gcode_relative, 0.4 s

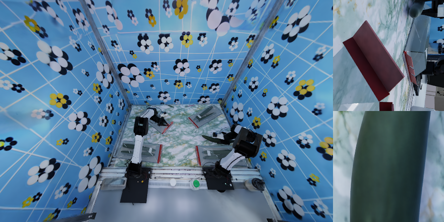R 250 -398 22, 10 35 -93, 98 -21 2, 39. L 393 73 83, -33 -88 -36, -24 -29 93, 1. Camera -135 45 915, 65 3 -76, 1 -100 -4

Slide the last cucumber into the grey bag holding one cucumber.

T1 G91 G1 X-2.2 Y1.4 Z58.0 A0.5 B0.6 C0.1 S35.2
T2 G91 G1 X0.0 Y0.0 Z0.0 A0.0 B0.0 C0.0 S0.0
